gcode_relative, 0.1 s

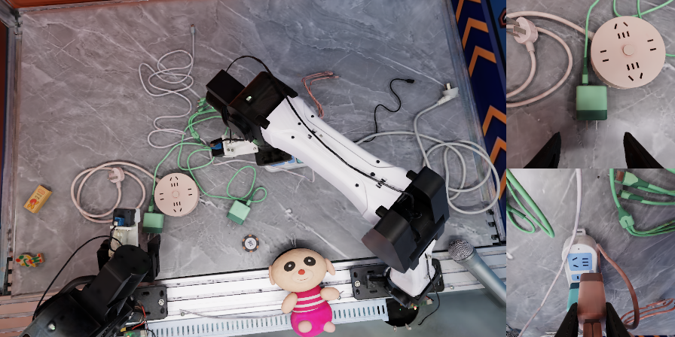R 307 -60 108, 4 -20 -98, 100 8 3, 25. L 137 236 71, 52 -9 -85, -16 -99 0, 59. Camera 139 5 768, 18 -2 -98, -9 -100 0

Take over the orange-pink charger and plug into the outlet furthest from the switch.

T1 G91 G1 X0.2 Y0.1 Z0.3 A0.0 B0.0 C0.0 S0.0
T2 G91 G1 X0.0 Y0.0 Z0.0 A0.0 B0.0 C0.0 S59.8
